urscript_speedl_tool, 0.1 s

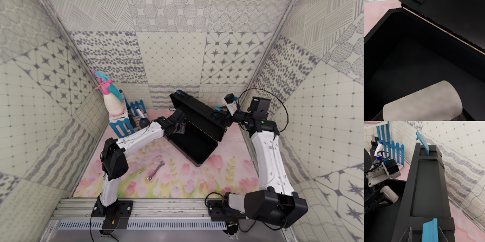R 187 438 429, -68 32 66, 65 -16 74, 22. L -25 638 478, 13 77 63, 98 0 -20, 66. Camera 802, 0 77 64, 100 0 0

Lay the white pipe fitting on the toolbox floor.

speedl(in_tool([0.001, 0.002, -0.003, 0.00, 0.00, 0.00]), a=5) # right
rq_move(198) # right
speedl(in_tool([0.000, 0.000, 0.000, 0.00, 0.00, 0.00]), a=5) # left
rq_move(188) # left
